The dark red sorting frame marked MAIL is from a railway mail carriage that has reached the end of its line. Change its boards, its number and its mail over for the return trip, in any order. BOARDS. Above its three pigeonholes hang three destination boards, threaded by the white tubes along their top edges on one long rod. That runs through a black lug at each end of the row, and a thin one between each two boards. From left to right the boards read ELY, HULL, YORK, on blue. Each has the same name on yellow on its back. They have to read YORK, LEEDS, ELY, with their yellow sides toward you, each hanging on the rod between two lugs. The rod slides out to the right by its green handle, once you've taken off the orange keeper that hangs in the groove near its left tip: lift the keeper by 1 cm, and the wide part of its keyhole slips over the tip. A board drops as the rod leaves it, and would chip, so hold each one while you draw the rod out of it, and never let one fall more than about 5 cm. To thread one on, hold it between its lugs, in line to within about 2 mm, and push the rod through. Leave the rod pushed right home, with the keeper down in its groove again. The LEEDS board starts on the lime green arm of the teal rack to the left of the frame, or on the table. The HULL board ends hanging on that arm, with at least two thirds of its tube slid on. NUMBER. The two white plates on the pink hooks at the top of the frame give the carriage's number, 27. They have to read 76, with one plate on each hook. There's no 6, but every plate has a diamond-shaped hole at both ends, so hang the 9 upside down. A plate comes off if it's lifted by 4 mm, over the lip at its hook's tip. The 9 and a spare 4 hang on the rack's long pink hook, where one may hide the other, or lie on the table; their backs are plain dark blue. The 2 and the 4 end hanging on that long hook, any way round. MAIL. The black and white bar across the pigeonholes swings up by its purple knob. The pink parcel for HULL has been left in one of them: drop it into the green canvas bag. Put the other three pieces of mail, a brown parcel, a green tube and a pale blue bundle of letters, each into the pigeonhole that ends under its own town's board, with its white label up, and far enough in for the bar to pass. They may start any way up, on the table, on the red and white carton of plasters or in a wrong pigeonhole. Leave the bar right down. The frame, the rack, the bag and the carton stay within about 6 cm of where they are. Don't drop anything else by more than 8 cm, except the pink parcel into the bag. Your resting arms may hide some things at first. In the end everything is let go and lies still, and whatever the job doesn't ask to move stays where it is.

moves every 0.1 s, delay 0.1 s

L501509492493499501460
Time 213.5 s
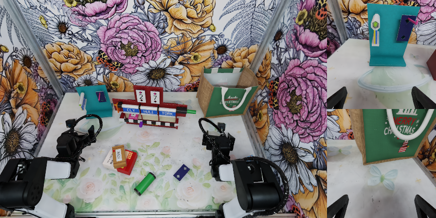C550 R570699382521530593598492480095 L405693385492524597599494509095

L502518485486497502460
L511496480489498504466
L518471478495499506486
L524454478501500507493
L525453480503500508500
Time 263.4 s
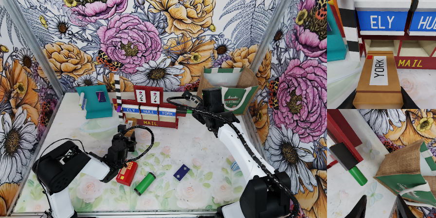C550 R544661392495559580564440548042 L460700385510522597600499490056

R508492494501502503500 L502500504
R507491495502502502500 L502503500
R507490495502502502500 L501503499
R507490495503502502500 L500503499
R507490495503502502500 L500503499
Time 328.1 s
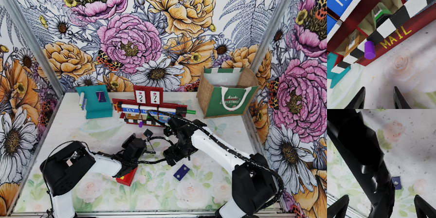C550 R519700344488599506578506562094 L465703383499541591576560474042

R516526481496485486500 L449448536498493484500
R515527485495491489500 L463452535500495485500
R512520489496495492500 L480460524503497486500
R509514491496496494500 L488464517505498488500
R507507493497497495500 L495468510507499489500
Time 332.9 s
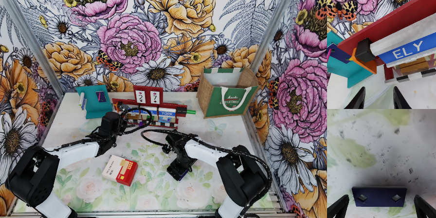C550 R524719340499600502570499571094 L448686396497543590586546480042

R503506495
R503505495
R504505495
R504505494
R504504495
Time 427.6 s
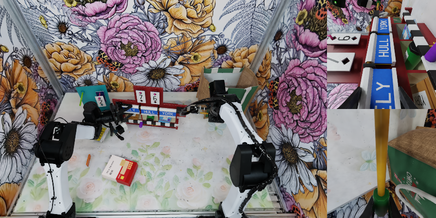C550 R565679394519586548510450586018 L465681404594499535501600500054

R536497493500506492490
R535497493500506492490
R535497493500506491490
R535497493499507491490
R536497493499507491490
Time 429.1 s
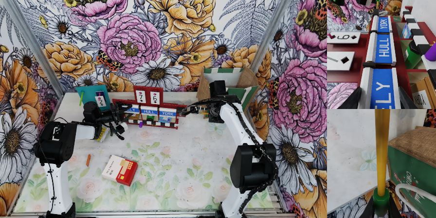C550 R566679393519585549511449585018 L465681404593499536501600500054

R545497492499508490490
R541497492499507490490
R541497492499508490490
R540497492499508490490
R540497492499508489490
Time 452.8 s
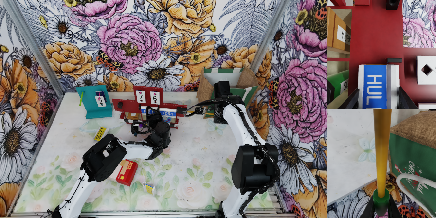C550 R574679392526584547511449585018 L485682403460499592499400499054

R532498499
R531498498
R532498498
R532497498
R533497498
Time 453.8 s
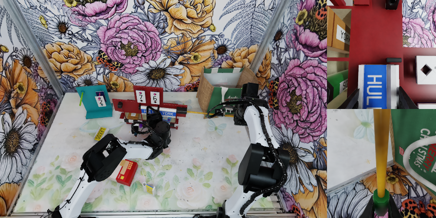C550 R595679389524585546511450586018 L485682403460499592499400499054

R513497501501501497490
R511497502501501497490
R510497502501501497490
R510497502501501497490
R510497502501501497490
R509497502501501497490
R507497502501501497490
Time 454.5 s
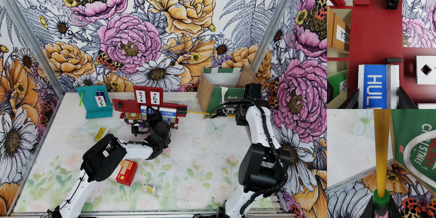C550 R597679389524585547511450586018 L485681403460499592499400499054

R505498502
R504499502
R503499501
R503499501
R503499501
R503499501
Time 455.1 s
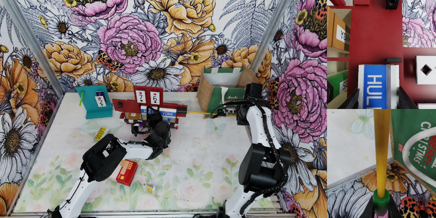C550 R597678389525585547510449586018 L485681403460499592499400499054

R502500501
R502500501
hold
hold
hold
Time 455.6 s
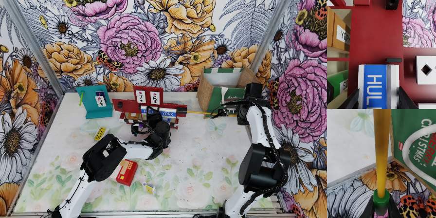C550 R598678389526584547510449586018 L485682403460499592499400499054

hold
hold
hold
L499495488502499498490
L498490476503499496490
L497491470502499499490
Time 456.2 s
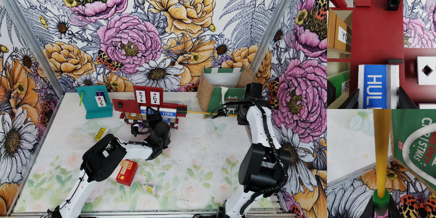C550 R598678389527584547510449586018 L484683401461500592500400499054

L498492469500498501490
L495500470491500515490
L492510471482503528490
L470502484474504538490
L453490498469505542490
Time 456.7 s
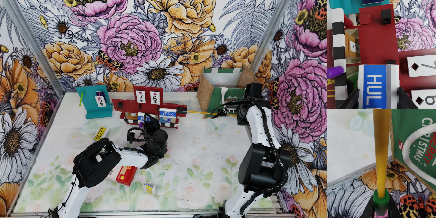C550 R598678390527584547510449586018 L480683389463504593519403512054

L439483502466505543490
L428485500463505543490
L430499491460507541490
L435512484458510539490
L438523486458511535490
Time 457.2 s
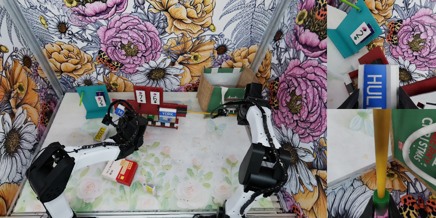C550 R598678390527584547510449586018 L452670389461522589557430542054

L438530488458511532490
L441536500460512527490
L445540509460512523490
L445545515462513518490
L445545518463514514490
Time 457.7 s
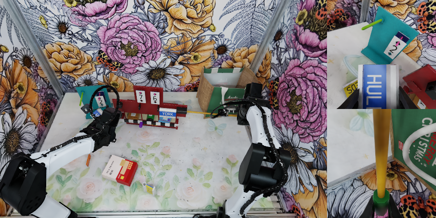C550 R598678390527584547510449586018 L426678389457547577574470560054

L444546519465516509490
L444548516466517506490
L442546510470516502490
L440544506472516499490
L442536505479513496490
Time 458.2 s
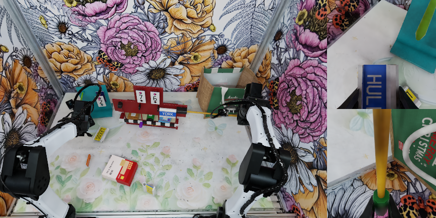C550 R598678390527584547510449586018 L397694392459572556581500558054

L444530506485510495490
L458526507491508496490
L468526510495507497490
L483532508496506498490
L490537507497505498490
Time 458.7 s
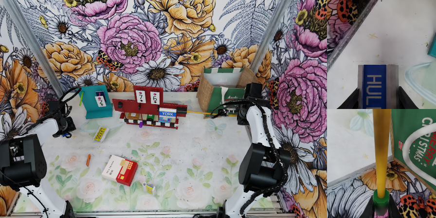C550 R598678390527584547510449586018 L375706390468584544584505553054

L496534506498503499490
L499533502497502499490
L499523503
L498515505
L498511505
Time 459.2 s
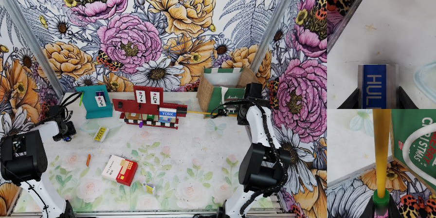C550 R598678390527584547510449586018 L375713390470586542586504551054

L497511504
L497511504
L498510502
L498506502
L499501502
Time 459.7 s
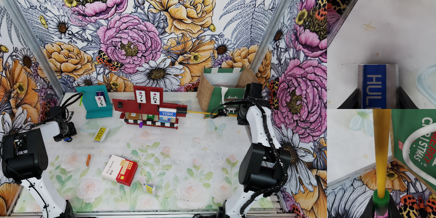C550 R598678390527584547510449586017 L375716391470586542586505551054

L499499501
hold
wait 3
L499502501
L499505502501500501490
L499507502
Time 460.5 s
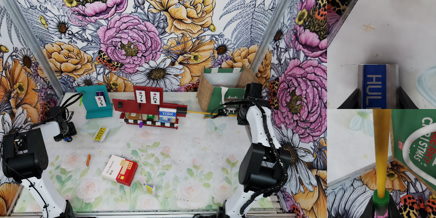C550 R598678390527584547510449586017 L375716392470585543586505551054

L499508501
L500509498
L500510497498500500490
L500508497
L500500500500500500490
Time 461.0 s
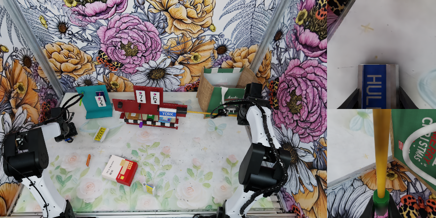C550 R598678390527584547510449586017 L374718392470585544586504551054

hold
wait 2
L500500500500500500536
L500500500500500500536
L500500499499500500523
L501501497
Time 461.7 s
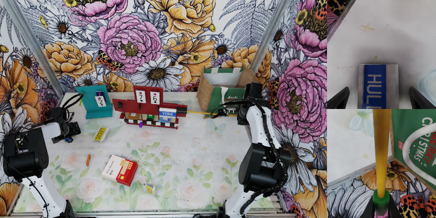C550 R598678390527584547510449586017 L374718392470585544586504551088

L505497493497500499500
L510494488496501499500
L511481489499500500500
L511466492504499502500
L507446501516498506500
L506434510527498509500
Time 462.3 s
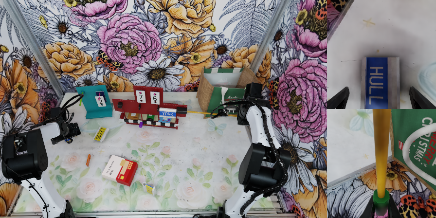C550 R598678390527584547510449586017 L375715390470585543586505550088

L508454499527499509500
L511476489524500508500
L512492483519500507500
L511494486517501506500
L503491500514500505490
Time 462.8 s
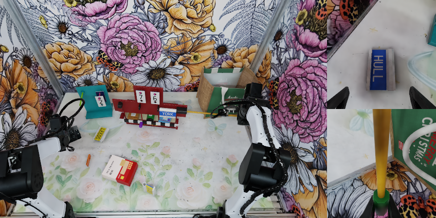C550 R598678390527584547510449586017 L380711381464571560586502551088

L496490509512499504490
L493491515509499503494
L495499512505499502500
L497502507
L497497505
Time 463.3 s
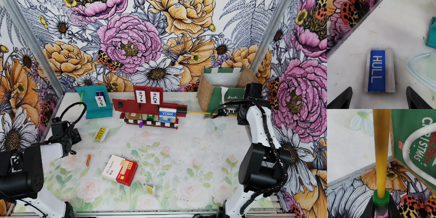C550 R598678390527584547510449586017 L379711383462566565586500551079

L497492505503500502500
L497492504503500502500
L498492504503499501500
L498493504503499501500
L498493503
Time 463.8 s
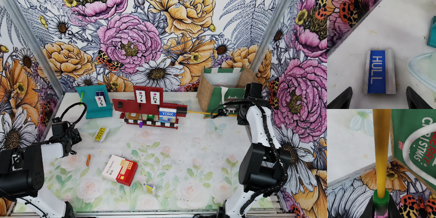C550 R598678390527584547510449586017 L379712384462566565586500551079

L499494503
L499495502
L500496502
L500496502
L500496502
L500497501
L500497501
L500498501
L500498501
L500498501
hold
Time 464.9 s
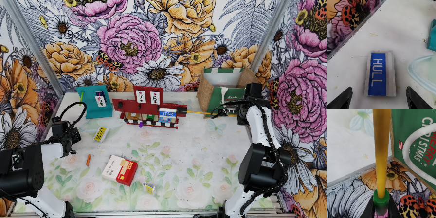C550 R598678390527584547510449586017 L378711384461564566586500551079

hold
L497503508501501500500
L492508517502501500500
L490514520
L491524518
L494528512496502499500
L495526510496502499500
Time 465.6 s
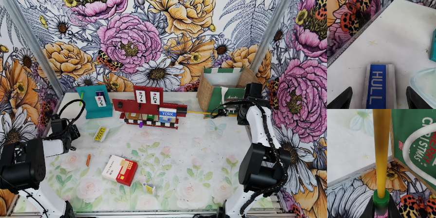C550 R598678390527584547510449586017 L375713391460562567585499552079

L497519507497502500500
L499515503497502500500
L501513500497502499500
L501513499497502499500
L502514499497502499500
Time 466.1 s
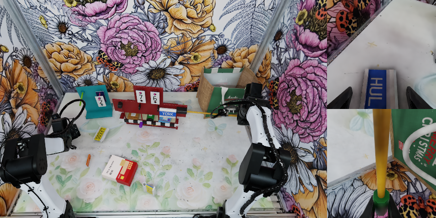C550 R598678390527584547510449586017 L374714393459562567585499553079

L502515498496502499500
L502513498496502499500
L501508498
L500503499
L500502499
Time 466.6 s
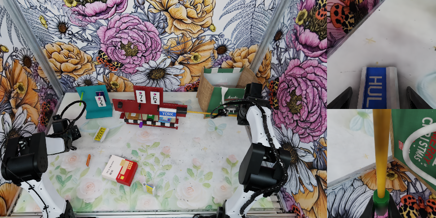C550 R598678390527584547510449586017 L374717393461564566586500551079

L501502499
L501503498
L501503498
L501502499
L501501499
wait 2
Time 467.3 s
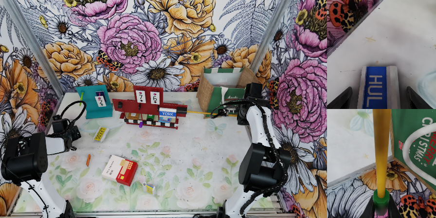C550 R598678390527584547510449586017 L374718392461565566586500551079

hold
L500500500501500500465
L500499500501500500465
L500500500501500500481
L500500500501500500490
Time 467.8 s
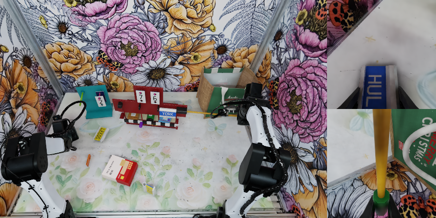C550 R598678390527584547510449586017 L374718392461565566586500551054

L500500500501500500490
L500500500501500500490
hold
hold
hold
L500502498
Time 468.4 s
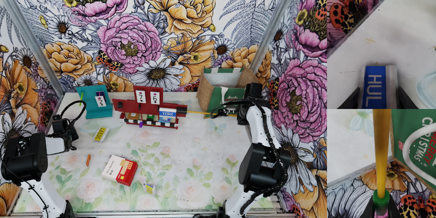C550 R598678390527584547510449586017 L374717393461564566586500551054

L500502498
hold
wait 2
L503494495497500498490
L506488491495500496490
L511464502506500489490
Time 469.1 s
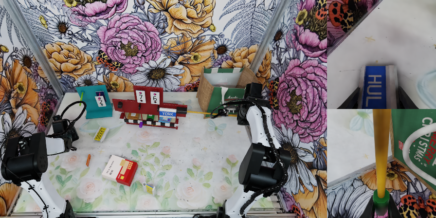C550 R598678390527584547510449586017 L374718392462565566586500551054

L514440515517500483490
L519430524531501472490
L522429526539503463490
L529441516539506452490
L537451506537511445490
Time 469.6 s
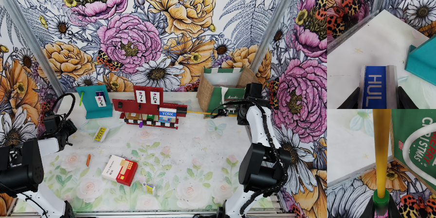C550 R598678390527584547510449586017 L379703396478556580581465546054

L545449496533518442490
L549439490531524441490
L549431489528528446490
L547427487526532451490
L543444488518530458490
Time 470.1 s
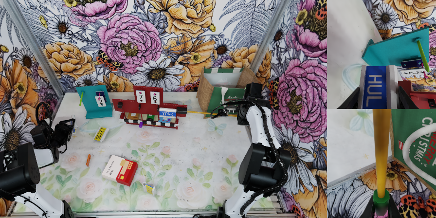C550 R598678390527584547510449586017 L391692392522526594538409516054

L539468488509528464490
L531487496502522474490
L523491505500516482490
L514487511502510491490
L508482514504507497490
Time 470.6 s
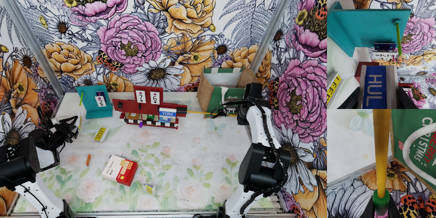C550 R598678390527584547510449586017 L400686392550504586500400505054

L507483510505505499490
L506487506503504500490
L506492504502503500490
L506492504502503500490
L505492504502502500490
